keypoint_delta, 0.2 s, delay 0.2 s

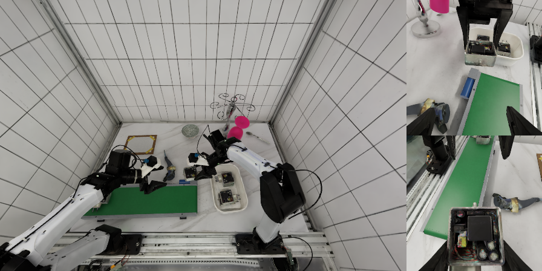R -39 640 316, -75 62 -22, -25 4 97, 59. L -185 615 285, 81 53 25, 33 -6 -94, 82. Camera 800, 0 76 65, 100 0 0

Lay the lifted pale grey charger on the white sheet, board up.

R478497504491496516497492488 L512489509504494491511484503
